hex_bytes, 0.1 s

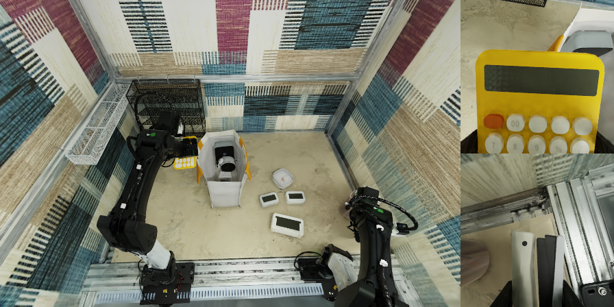R 505 760 221, 55 83 -4, -20 8 -98, 40. L -188 600 491, 10 85 52, 99 -15 6, 91. Camera 883, -1 78 63, 100 1 0

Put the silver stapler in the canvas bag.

8008008008008008009D283693682C7E97F980E124
